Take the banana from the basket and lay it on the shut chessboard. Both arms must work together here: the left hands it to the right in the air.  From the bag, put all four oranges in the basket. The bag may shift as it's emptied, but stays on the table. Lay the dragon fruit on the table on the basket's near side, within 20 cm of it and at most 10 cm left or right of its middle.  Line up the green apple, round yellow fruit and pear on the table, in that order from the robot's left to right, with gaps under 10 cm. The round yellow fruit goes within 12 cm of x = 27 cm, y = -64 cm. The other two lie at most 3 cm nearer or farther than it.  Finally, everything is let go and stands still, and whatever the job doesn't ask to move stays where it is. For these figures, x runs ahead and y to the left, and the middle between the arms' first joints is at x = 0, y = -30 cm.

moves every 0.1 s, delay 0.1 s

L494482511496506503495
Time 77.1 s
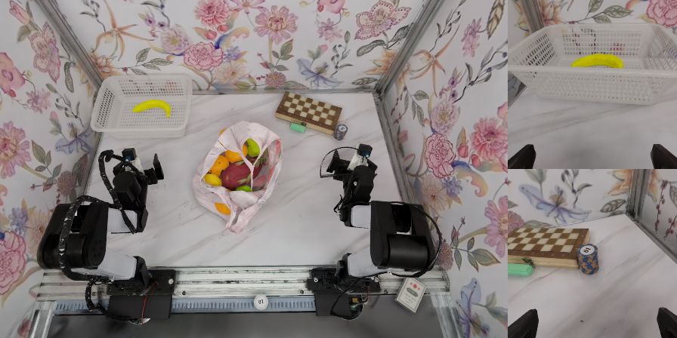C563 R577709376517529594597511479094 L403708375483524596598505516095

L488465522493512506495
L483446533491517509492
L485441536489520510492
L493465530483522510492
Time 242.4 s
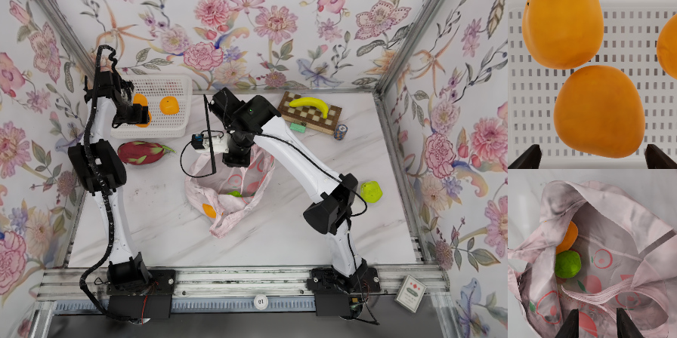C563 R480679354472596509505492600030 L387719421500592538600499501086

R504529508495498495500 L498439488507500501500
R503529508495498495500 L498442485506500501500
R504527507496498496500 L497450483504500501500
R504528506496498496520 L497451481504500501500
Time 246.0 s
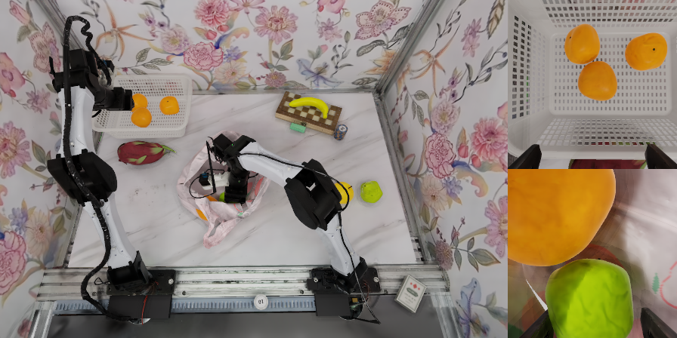C563 R479725344481596480502521598065 L386689413498588547600501502086

R501501500500500500492
R501501500500500499492
R502499500500500499492
R501498500500500499492
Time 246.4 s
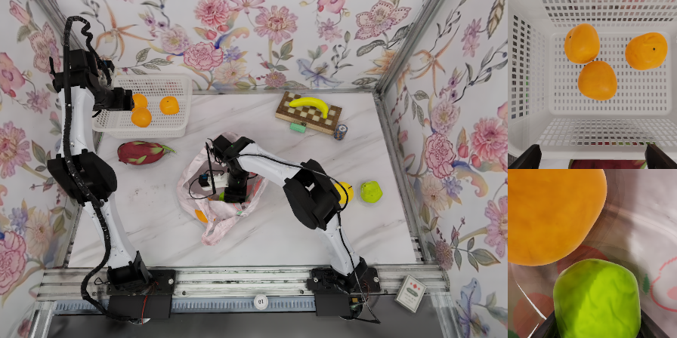C563 R479726344480596480502521598055 L386689413498588547600501502086

R501497501500500500492
R501497501500500500492
R501497501500500500492
R501497501500500500495
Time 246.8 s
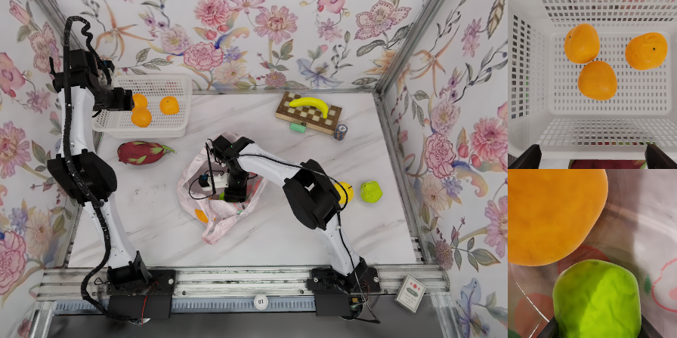C563 R479726343481596479502521598050 L386689413498588547600501502086

R501497501501500500495
R500497502501500500506
R500497502
R500497502
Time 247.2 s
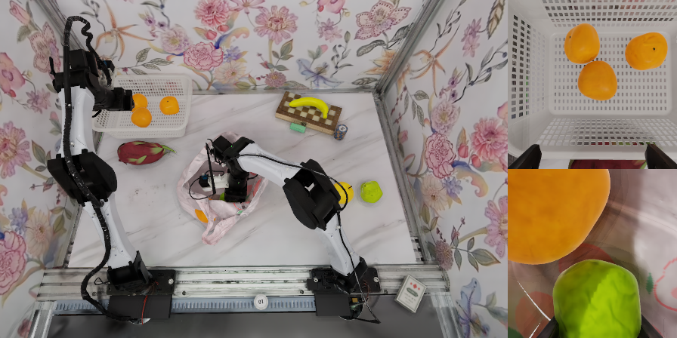C563 R479726343481596479502522598050 L386689413498588547600501502086

R499497502
R499498503
R499498502
R499498502
R499498502
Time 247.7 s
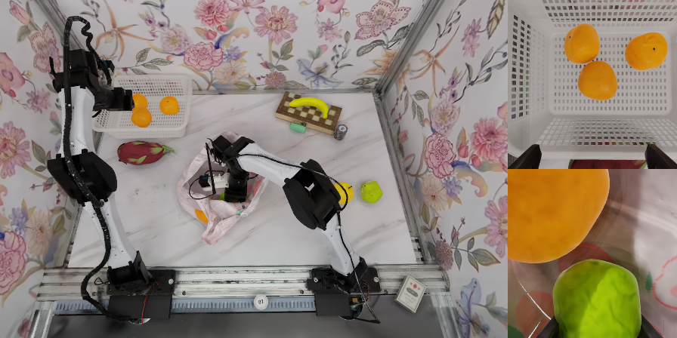C563 R479726344481596480502521598050 L386689413498588547600501502086

R499498501
R499499501
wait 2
R501484503 L506499495500501500495
R502470506 L512498490499501500495
R503457507502500501500 L517496486499501500492
R504465504 L513491492501501500492
R504468508505499499500 L517491492501501501492
